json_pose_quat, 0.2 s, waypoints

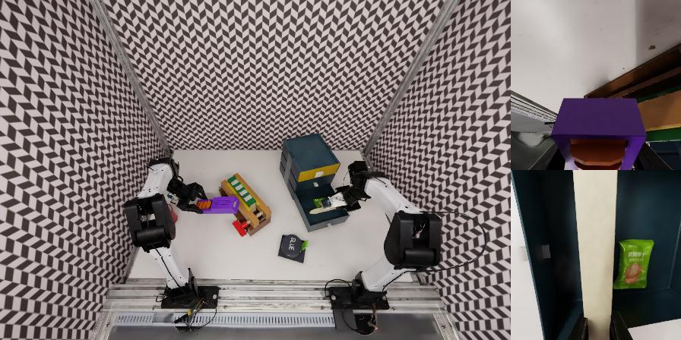R 330 -283 101, 14 18 -97, 95 27 19, 19. L 309 286 139, -10 -57 -81, 98 -20 2, 52. Camera -112 61 901, 62 1 -78, 1 -100 -1
{"right": {"position": [0.330, -0.283, 0.101], "rotation": [0.002, 0.594, 0.796, 0.117], "gripper": 0.019}, "left": {"position": [0.309, 0.286, 0.139], "rotation": [0.200, 0.741, 0.598, -0.231], "gripper": 0.052}}

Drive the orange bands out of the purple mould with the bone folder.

{"right": {"position": [0.329, -0.282, 0.101], "rotation": [0.006, 0.594, 0.796, 0.118], "gripper": 0.006}, "left": {"position": [0.345, 0.333, 0.117], "rotation": [0.047, 0.837, 0.533, -0.114], "gripper": 0.038}}
